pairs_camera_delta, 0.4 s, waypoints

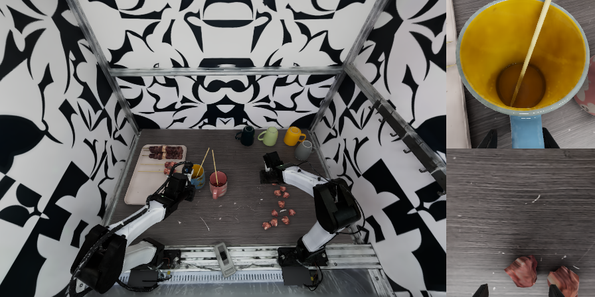R 227 154 983, -4 25 97, 100 -6 5, 52. L -160 184 911, 20 -8 98, 96 24 -18, 39. Camera 909, 1 -62 -78

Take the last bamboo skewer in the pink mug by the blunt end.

R: position x=+0 y=+0 z=+0 grip=-1 | L: position x=+1 y=+1 z=+0 rotation rx=-0.1 ry=+0.3 rz=+0.0 grip=-30
